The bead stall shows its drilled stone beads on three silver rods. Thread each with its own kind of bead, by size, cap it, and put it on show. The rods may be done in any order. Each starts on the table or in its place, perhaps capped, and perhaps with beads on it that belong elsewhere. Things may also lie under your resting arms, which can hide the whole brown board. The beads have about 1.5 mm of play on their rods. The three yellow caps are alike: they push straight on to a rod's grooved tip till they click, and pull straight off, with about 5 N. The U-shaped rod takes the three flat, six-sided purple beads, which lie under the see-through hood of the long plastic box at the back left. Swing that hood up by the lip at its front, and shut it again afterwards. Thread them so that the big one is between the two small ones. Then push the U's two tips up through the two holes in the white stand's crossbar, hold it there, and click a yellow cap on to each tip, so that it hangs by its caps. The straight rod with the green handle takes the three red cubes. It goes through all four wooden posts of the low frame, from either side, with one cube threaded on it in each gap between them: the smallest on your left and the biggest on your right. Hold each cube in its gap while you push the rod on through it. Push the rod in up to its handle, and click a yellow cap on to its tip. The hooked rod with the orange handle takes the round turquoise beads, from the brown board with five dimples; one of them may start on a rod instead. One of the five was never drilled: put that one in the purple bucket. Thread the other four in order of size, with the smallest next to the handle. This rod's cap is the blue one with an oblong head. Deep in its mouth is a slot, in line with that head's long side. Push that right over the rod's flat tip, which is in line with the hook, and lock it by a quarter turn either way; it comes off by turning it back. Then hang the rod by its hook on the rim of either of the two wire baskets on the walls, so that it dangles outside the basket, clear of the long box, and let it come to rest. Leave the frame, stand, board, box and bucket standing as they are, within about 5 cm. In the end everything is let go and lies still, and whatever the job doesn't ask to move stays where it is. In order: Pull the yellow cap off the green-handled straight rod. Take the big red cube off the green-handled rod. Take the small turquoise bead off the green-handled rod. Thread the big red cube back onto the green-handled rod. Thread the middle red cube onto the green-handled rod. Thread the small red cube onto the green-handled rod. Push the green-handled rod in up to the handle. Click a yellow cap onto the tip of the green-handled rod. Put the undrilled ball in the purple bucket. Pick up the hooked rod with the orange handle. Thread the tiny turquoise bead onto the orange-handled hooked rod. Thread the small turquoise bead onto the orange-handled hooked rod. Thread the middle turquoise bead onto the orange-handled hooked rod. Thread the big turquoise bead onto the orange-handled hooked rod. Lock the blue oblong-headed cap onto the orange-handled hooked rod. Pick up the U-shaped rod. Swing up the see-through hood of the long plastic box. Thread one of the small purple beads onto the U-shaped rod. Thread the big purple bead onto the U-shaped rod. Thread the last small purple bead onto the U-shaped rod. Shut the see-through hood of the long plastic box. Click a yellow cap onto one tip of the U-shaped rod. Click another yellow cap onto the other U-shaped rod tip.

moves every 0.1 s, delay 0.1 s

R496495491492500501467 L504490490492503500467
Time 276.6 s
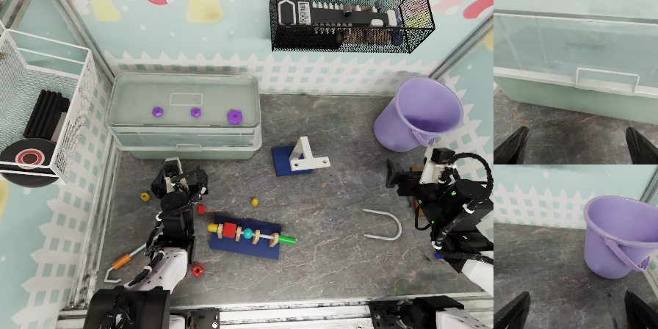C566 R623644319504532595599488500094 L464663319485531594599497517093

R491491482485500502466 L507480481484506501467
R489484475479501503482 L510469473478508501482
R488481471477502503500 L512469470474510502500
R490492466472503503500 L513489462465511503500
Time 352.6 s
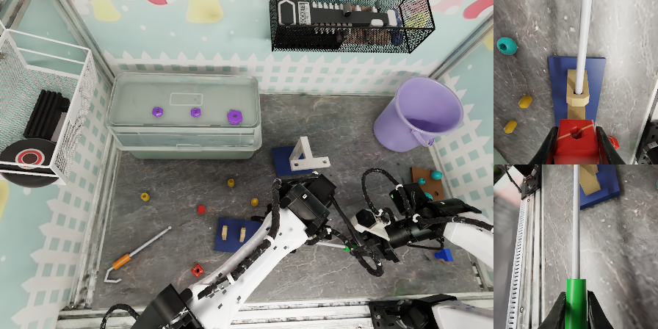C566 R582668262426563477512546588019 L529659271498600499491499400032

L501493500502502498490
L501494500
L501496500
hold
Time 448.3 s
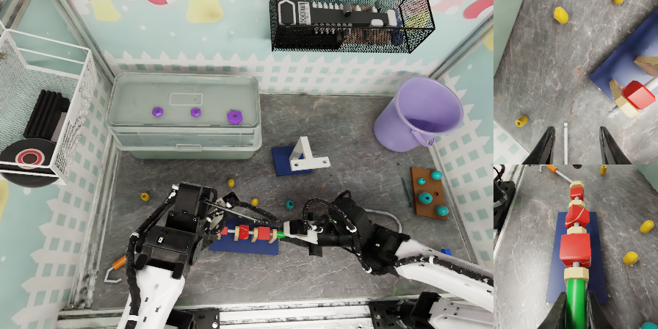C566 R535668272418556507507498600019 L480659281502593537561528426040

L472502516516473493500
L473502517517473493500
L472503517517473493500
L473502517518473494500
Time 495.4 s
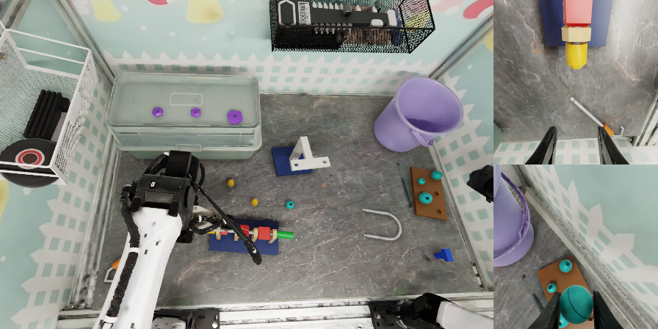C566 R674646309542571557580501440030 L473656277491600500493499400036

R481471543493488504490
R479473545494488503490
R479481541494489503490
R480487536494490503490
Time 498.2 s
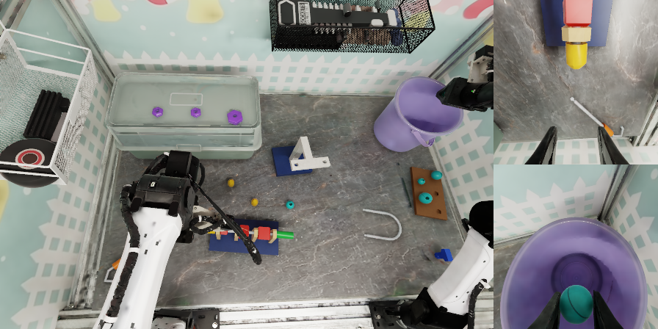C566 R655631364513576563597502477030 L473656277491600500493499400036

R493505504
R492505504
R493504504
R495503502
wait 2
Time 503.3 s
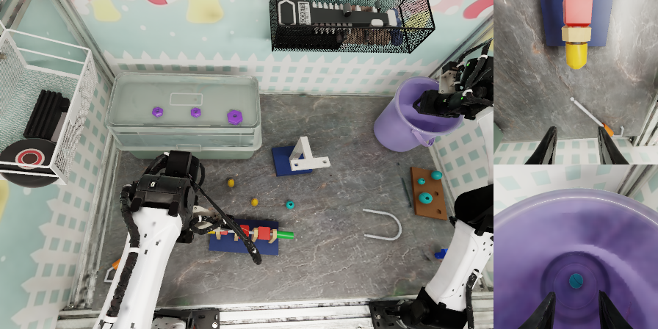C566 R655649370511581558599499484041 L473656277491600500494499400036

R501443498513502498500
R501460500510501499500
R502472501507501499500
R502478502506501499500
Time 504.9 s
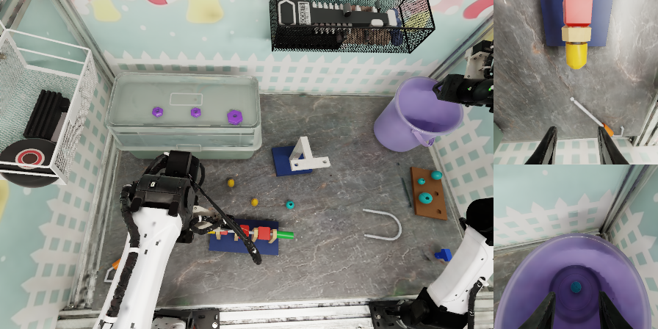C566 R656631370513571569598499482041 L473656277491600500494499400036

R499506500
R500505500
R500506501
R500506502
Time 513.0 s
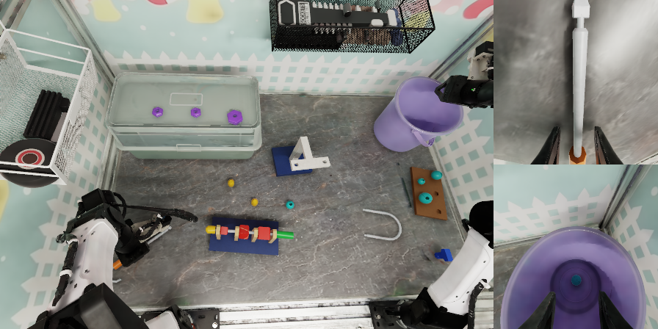C566 R655629367513573567598499482041 L437686266499599490562493422029

hold
hold
hold
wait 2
R487498491498497503500 L500500500501500499471
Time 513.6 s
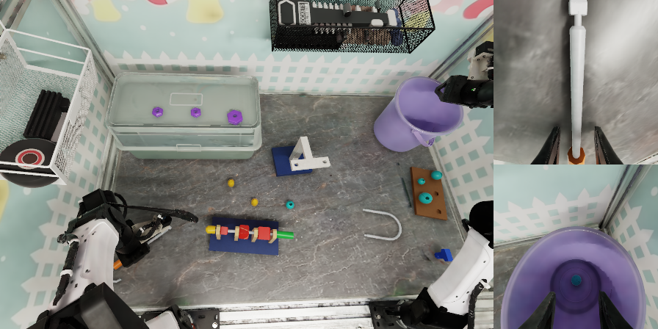C566 R655629367513573567598499482041 L437686265498599489562492422029

R475498482496495507500 L500500500501500499471
R463499474493493510500 L500500500501500499489
R465502477493493510500 L501500501501500499494
R461507476491492512487 L501500501500500499494
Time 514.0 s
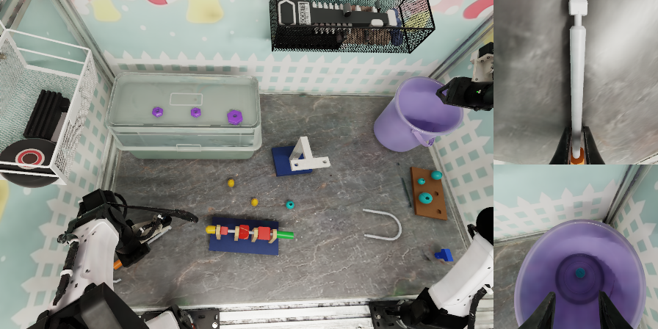C566 R651626361509574566599503484041 L437686265498599489562492422007

R458514473488492513487 L501500501500500499494
R455517469486491515492
R462515474488493513500
R461512472489493513500
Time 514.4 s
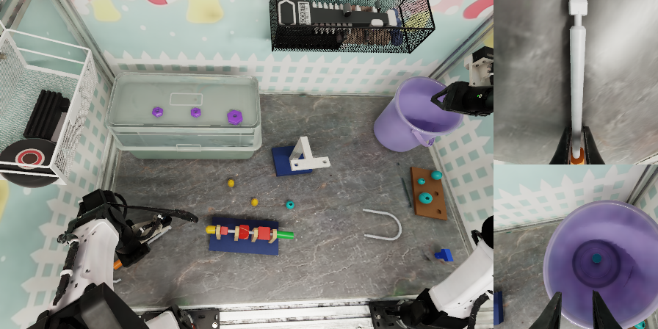C566 R642626354497579561599511491028 L437686265498599489562492422007

R460511469489493513500
R456511465487492514500
R462509473489493512500
R462508472489493512500
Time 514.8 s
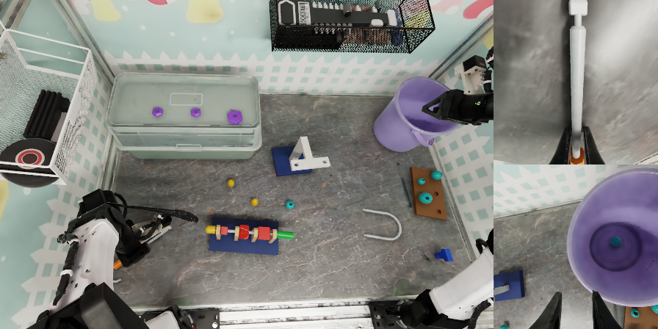C566 R632626346485582555598520496028 L437686265498599489562492422007

R460512469488493513500
R456513464486492514500
R462510470488493512500
R462507470489493512500 L501490500
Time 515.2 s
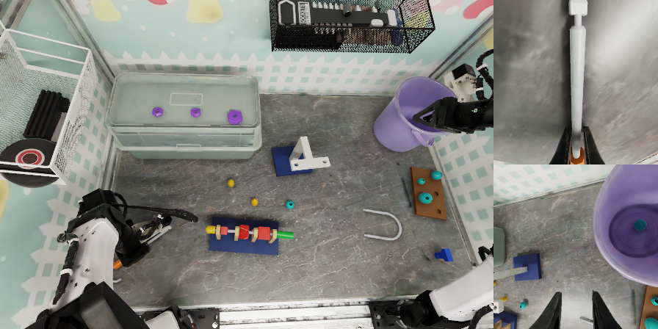C566 R623626338474584548596529500028 L437686265498599489562492422007

R461509468488493513500 L501480500
R457510464486493514500 L500471499
R463508470488494512500 L498472498
R463507470488494512500 L500474496503504501494
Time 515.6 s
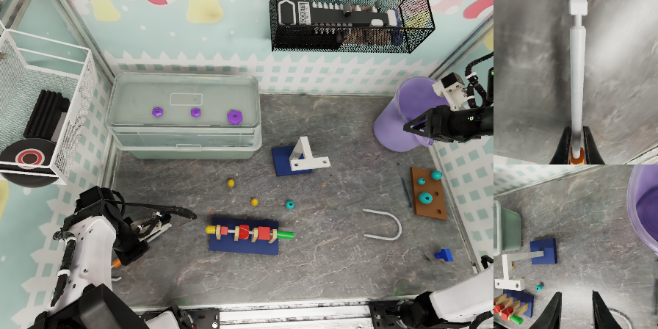C566 R613626330464584540592538504028 L438683267501599489562491422007

R462507467487494513500 L502476495505507500494
R457508463486493514500 L503476495507510499494
R464507469487494512500 L501480496506508500494
R463506469487493512500 L505481497507510499494
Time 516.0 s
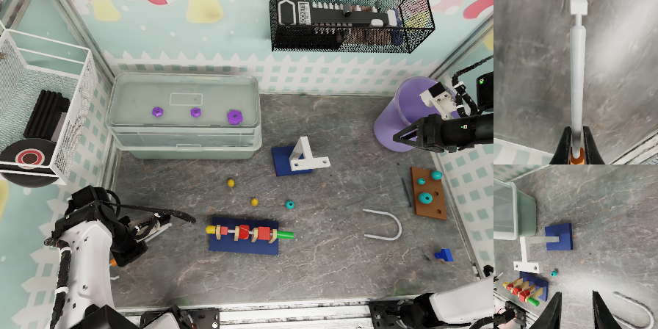C566 R603626322454583532588547506028 L439678267503600495557494418007

R462506468487493513500 L510481498508511499494
R457508463485492514500 L514478499509513498494
R464506468487494512500 L512482498508511499494
R464503470487494512500 L517483497507512498494
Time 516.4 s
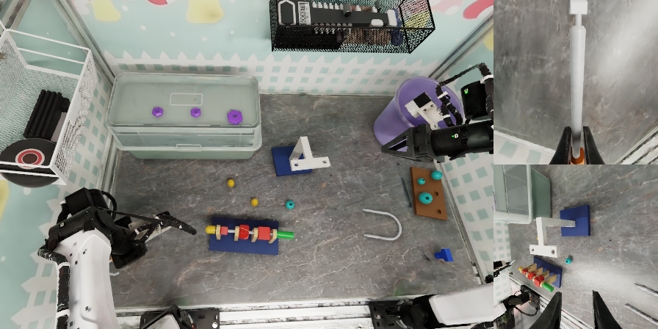C566 R594626314445580523583555508028 L442673268506600503549500413007

R463504469487494513500 L521483497507512497494
R457505465485493514500 L526480498508513497494
R464505470487494512500 L522484497507511498494
R464502473488494512500 L525484497507511497494
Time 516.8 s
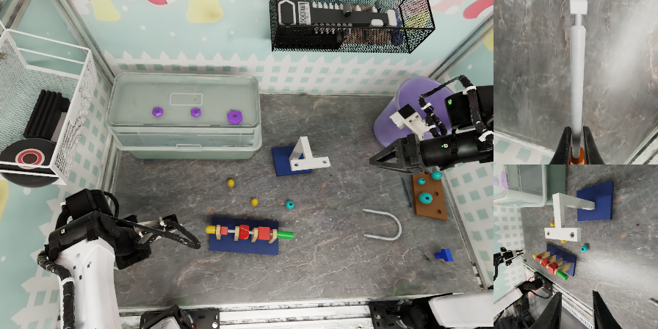C566 R584626306436576513577563508028 L448668269510599511539506408007

R463502473488494513500 L529483497507511497494
R457503469486493514500 L534481497508512496494
R464502474487494512500 L527484497507509497494
R464501476488494512500 L528484497507509497494
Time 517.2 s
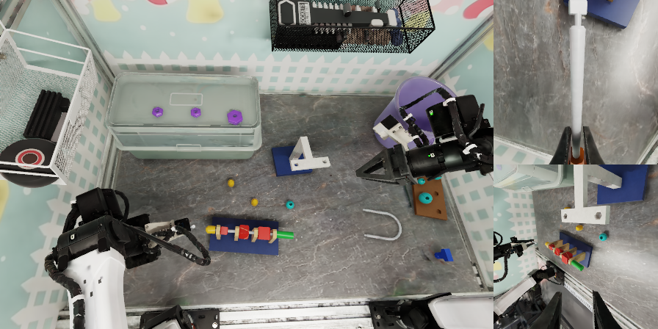C566 R573626298429570503570571508028 L456663270516597517528512405007

R463501476487494513500 L531483498508510497494
R458502471486493514500 L538480500509511496494
R463501475488493512500 L529483499508508497494
R463500477488494512500 L529482500508506497494
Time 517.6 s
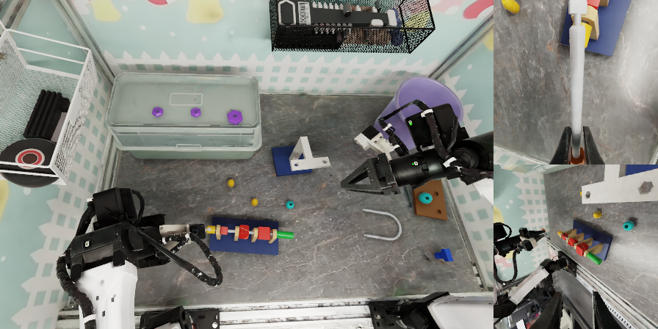C566 R563626291422563494562578506028 L467658271523595522516519403007

R462499479488494513500 L531480502509507496494
R457501476486493514500 L537476504511508496494
R464501479488493511500 L528478504510505497494
R463500482488494511500 L527476507511505497494
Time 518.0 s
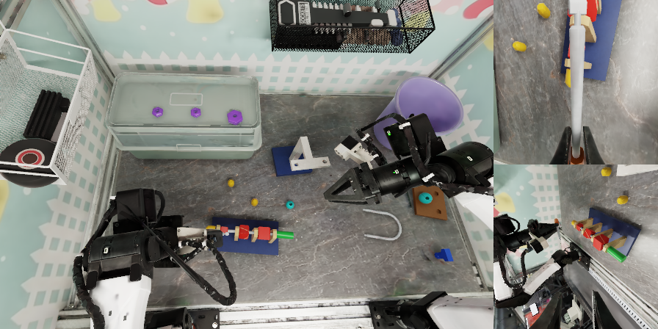C566 R552626285417554484554584503028 L478654271530592524505524403007

R461499483488494512500 L529473510512505496494
R455501480487493513500 L535470513514507495494
R463501483488493511500 L527473512514505496494
R463501486490494509500 L527472513515505495494
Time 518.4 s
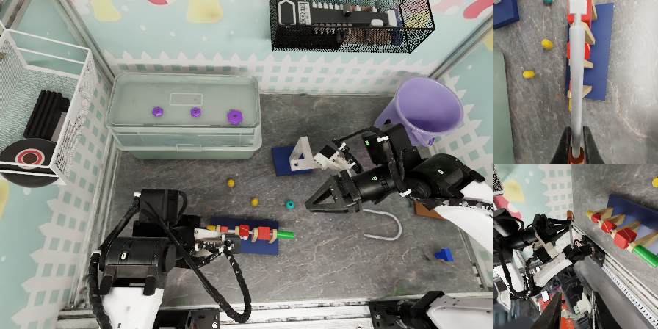C566 R542626280414545477546589500028 L488650270536590525498528404007

R462503488491495508500 L529471514515505495494
R460509487490495507500 L533468515516507494494
R466511487490496505500 L527470515515505495494
R477510494492497503500 L522473515514503495494
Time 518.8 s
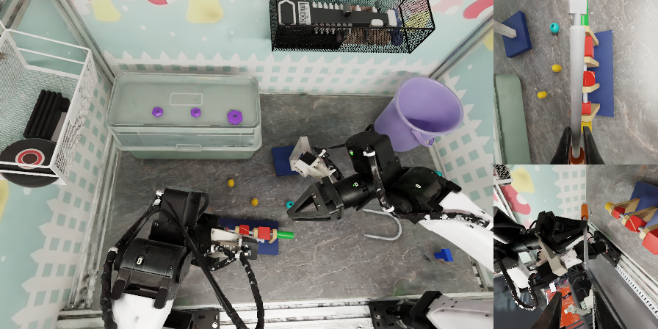C566 R530625274411535470538593498028 L499644272543586528488536408007

R487511500494498501500 L519475514513502495494
R492512501494498500500 L517476513513502495494
R494515500494498499500 L515477513512502496494
R495515499494498498500 L512478513512501496494
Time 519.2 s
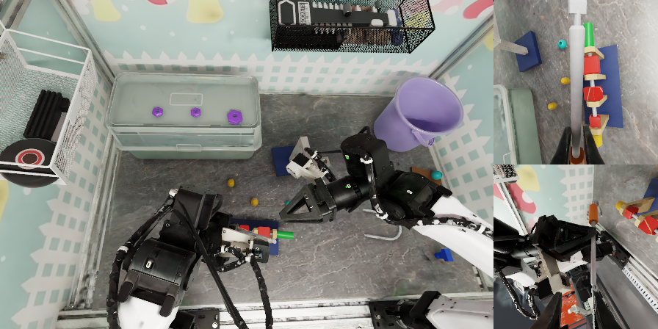C566 R527623274410532470535594497028 L504641272547583530485541410007

R496517498494498498500 L511478513511501496494
R497515498494498498500 L510480513511501496494
R498510497496498499500 L510480512511501496494
R498503497 L510480512510501496494
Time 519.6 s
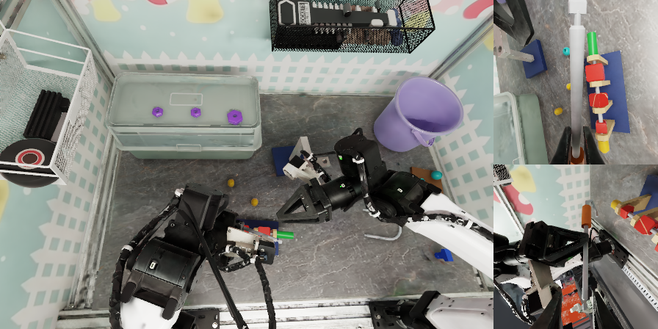C566 R526627274411532468536593493028 L507639273550581531482545412007

R499499498 L509481511510500496494
L507482511509499497494
L504483511509499497494
L502484511508498497494
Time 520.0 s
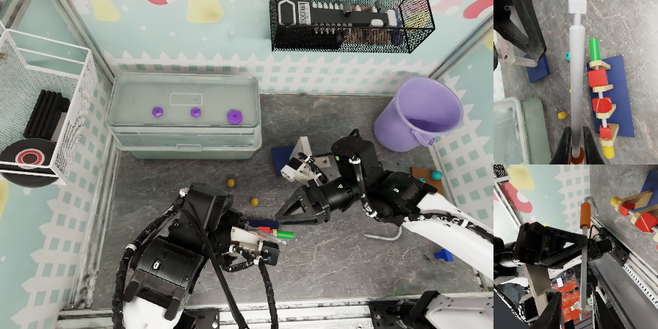C566 R526627274411531466536593492028 L510638273552580531480547414007

L502484511508498498494
L502484510508498498494
L501486509508498498494
L499491507506498499494
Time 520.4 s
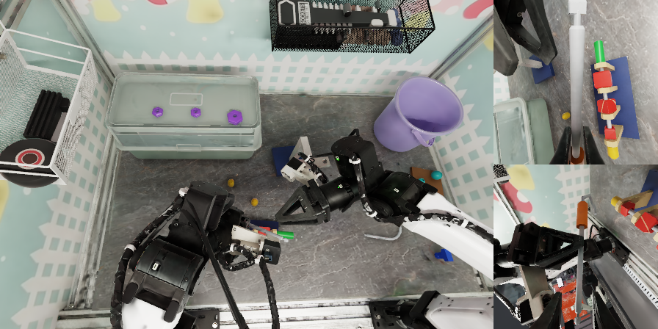C566 R526627274411531466536593492028 L511636275553578534481550415007

L498495504504498500494
L498498502
hold
hold
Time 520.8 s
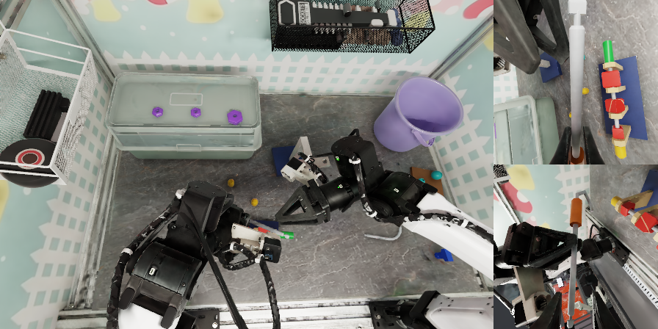C566 R526627274411531466536593492028 L510634276553576538483554417007

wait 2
L500501498
hold
L500502499
L500502499
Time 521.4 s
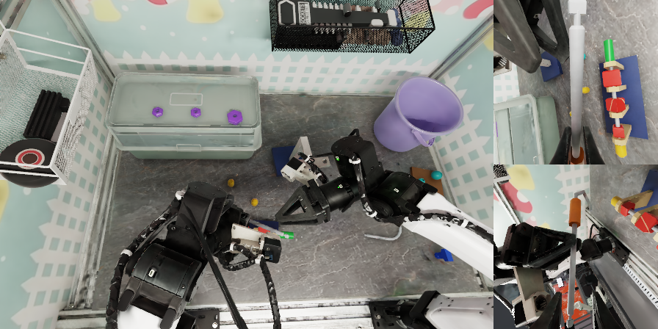C566 R526627274411531466536593492028 L510633276553576539483554418007

L500502499
L500502499
L500502499
L500502499
L500502499
L500502499
L500502499
L500502499
R492501497501500499500 L499502500
R486503494501501498500 L499502500
R483504493501501497500 L499502500
R483505495500502497500 L500502499
R488505501500503498500
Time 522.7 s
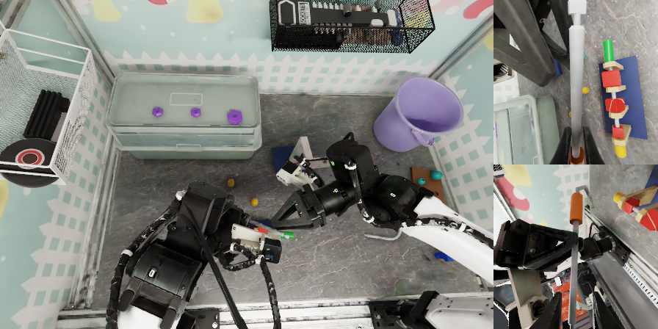C566 R523628271412533465537593494028 L510634276553576539483554417007

R489505503500503498500
R490504502500503499500
R489505500
R488504500
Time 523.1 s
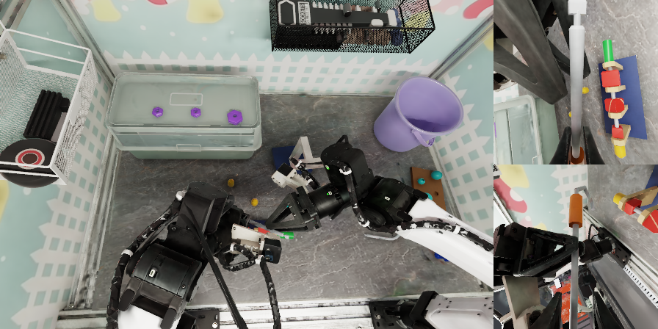C566 R520628270412534466538592493028 L510634276553576539483554417007

R488506500
R490507501499502498500
R493506501499502498500
R495505502
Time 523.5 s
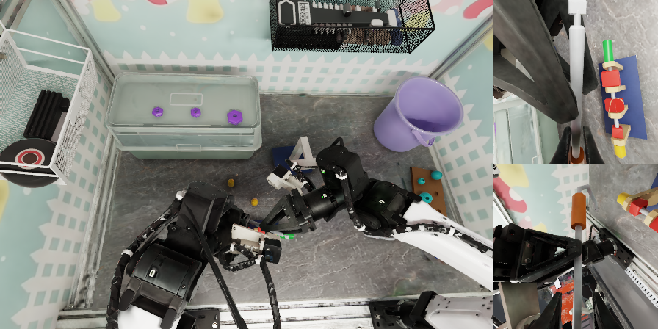C566 R518629269412534466538592494028 L510634276553576539483554417007

R496503502
R497502502
R497502502
R497502502
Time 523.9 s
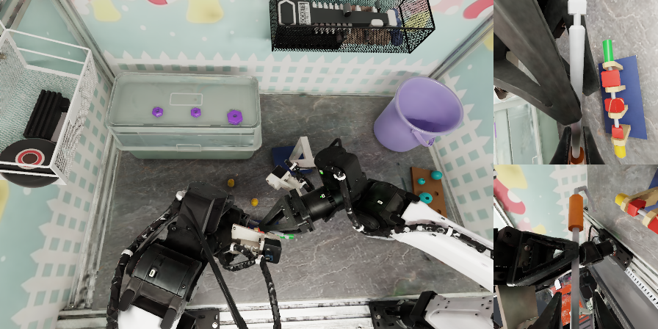C566 R517629269412535467539592493028 L510634276553576539483554417007

R498501502
hold
hold
hold
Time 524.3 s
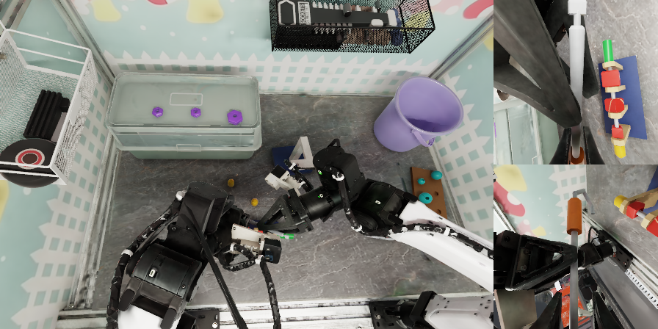C566 R517630270412535468540591492028 L510634276553576538483554417007

hold
R500500500501500500472
R500500500501500500472
R500500500500500500490
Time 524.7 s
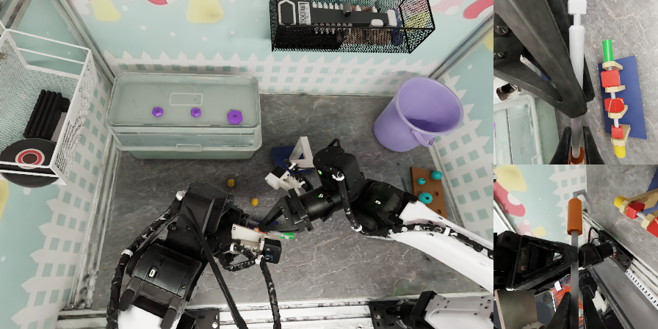C566 R517630270412535468539592492009 L510634276553576538483553417007

R500500500500500500494
R500500500500500500494
R500500500500500500494
L500500500500500500526
L500500500500500500526
L500499500500500500520
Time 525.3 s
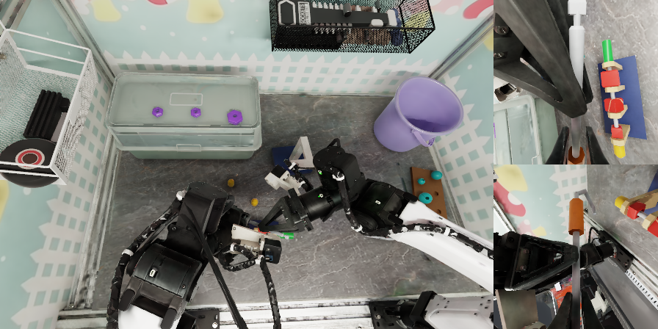C566 R517630270412535468539592493007 L510634276552576538483553417022

hold
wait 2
L495493497
L490487494
L486480491
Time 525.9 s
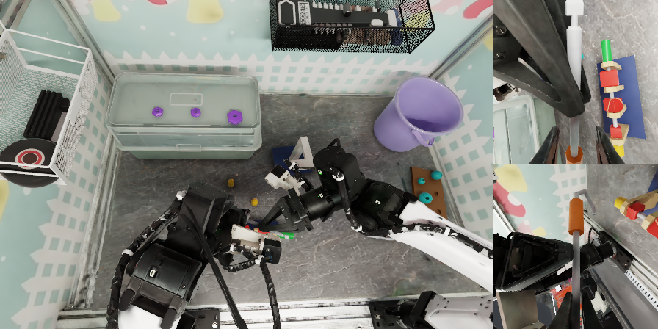C566 R517630270412535468539592493007 L510634276552577538483552417032

L485473490
R505501500508502500493 L485471488500498497500
R510502501516504500493 L486473486498495495500
R512503503523505499493 L489479488495489491500
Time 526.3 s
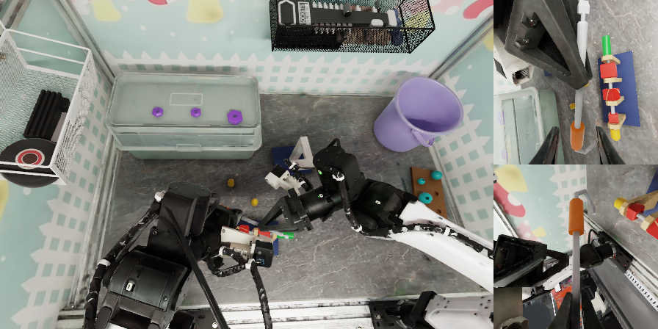C566 R517631270412536469540592494007 L505627274551576540486553417032

R514499504528506500493 L492484491493484488500
R511495507531506501493 L495486496492480485500
R511497509531507500493 L496486500491478484500
R508499512531507500493 L496487504491476483500
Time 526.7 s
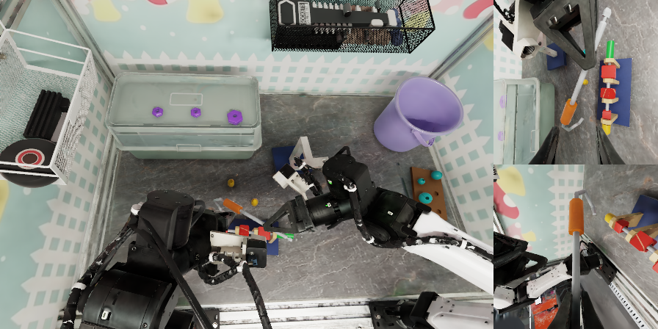C566 R520632271411543482541590512007 L502623272552573544502550413032

R506499515532507500493 L496487508491475483500
R505498516532508500493 L496486511492475483507
R504496517533508501493 L495486514493474483507
R503494518533508501493 L495485516493474484500
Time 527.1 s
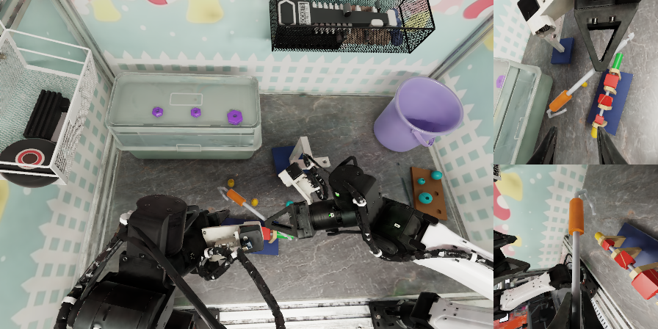C566 R521634274412547498544584533007 L501620273553570548528539412036

R501492520533508501493 L494485518494473484500
R500491522533508501493 L493484520494473484500
R499491523534508502493 L493483521495473484500
R498490523534509502493 L493481523495473484500
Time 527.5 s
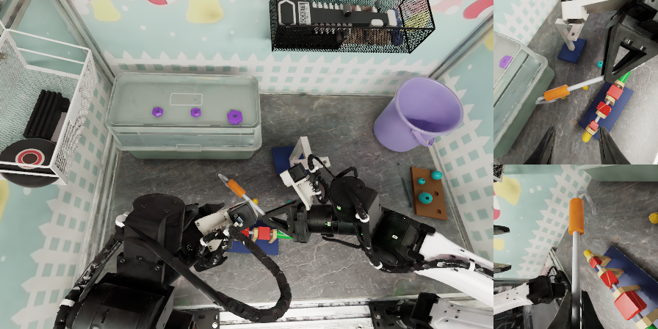C566 R520635278413546515547572552007 L500618276550568554553525419038

R497488524534509502493 L493480524496472485500
R495486525534509502493 L494479526496472485500
R495487527533509502493 L494479526497472485500
R493492528533509501493 L494480527497472484500
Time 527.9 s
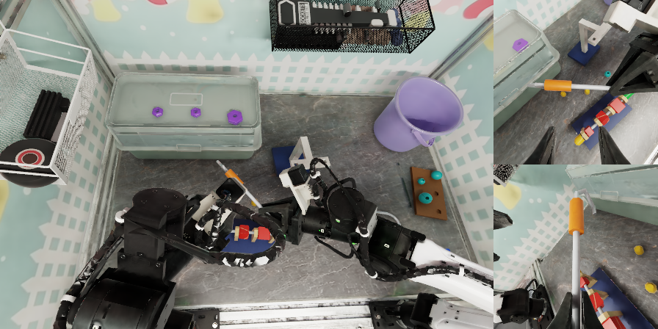C566 R517634282413539531549555568007 L498616280545566560573510433038

R492497529532510500493 L493479526497472484500
R490498529531510500493 L493479527498472484500
R489495529532510501493 L494479527498472484500
R487491530532510502493 L494481526498472484500
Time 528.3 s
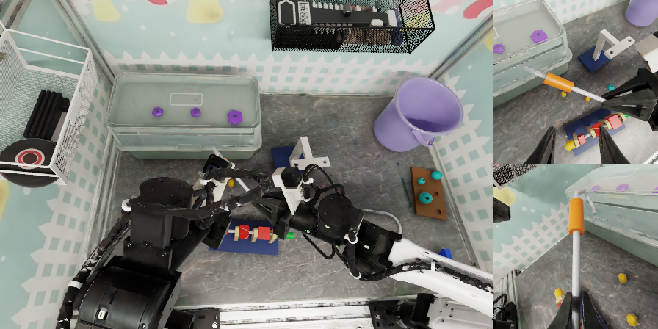C566 R513635289416529545553534577007 L497615286539566564588495452038

R485489531532510502494 L494481526497472484500
R491487523524508502493 L494482526498471484500
R496481516517506504493 L494482526498471485500
R501474510512504505493 L494484524498471485500
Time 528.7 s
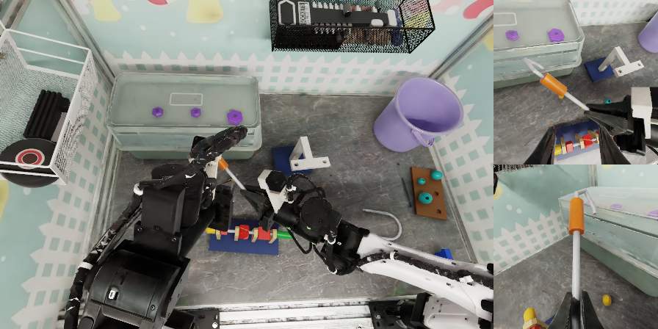C566 R508640296419521555558515580007 L496613291532566568595480475038

R502474507509503506493 L493485524498471485500
R502480506506503505493 L493487522497471484500
R503484505505503504493 L493488522497471484500
R503487504504503503493 L493490520497471485500
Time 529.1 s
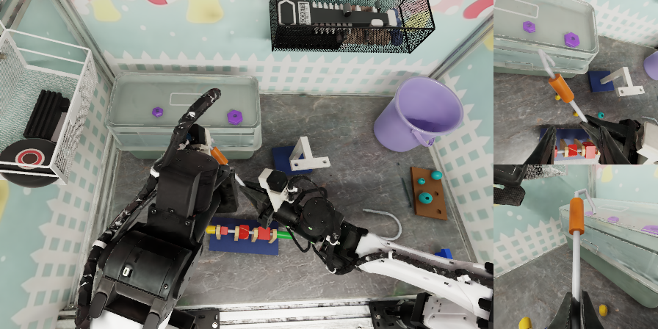C566 R508636297419515557558511581007 L496612296524568570594466500038

R502490503502502502493 L494493517496471485500
R502493501 L494497514497477489500
R501495500 L494498513499482492500
R501496500 L493499512500486495500
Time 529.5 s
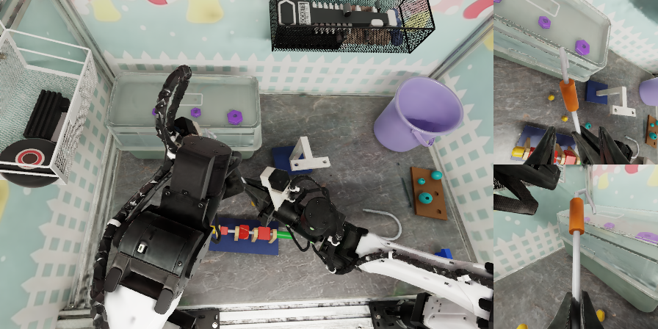C566 R508634298420512559560510580007 L496613300517569570586455523038

R501497499 L495499512501489496500
R501497499 L496499513502490497500
R501497499 L497498514502491497500
R501498499 L497497512503493498500
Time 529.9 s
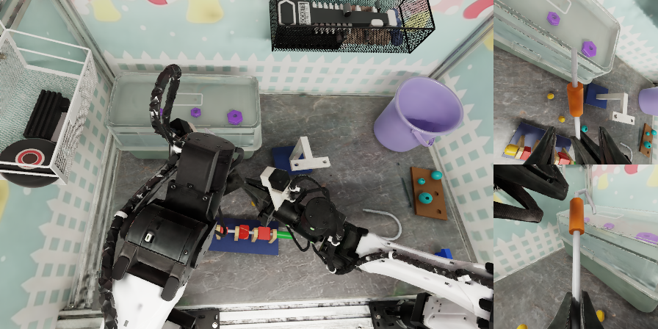C566 R508634298420512559560510580007 L495615302515571569582452531038

L497495511503494499500
L496493509504495500500
L496493509504496501500
R500502500 L496493508504496501500
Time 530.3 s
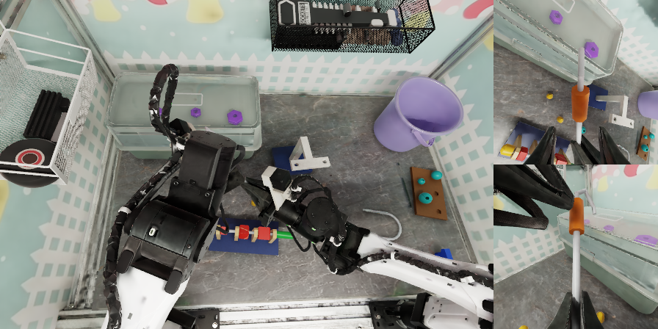C566 R508633298420511559560510580007 L495615302514571569580451534038

R500502500 L496493508505496501500
R500502500 L497493507504497500500
R500502499 L499494505503498500500
R500502499 L500496503
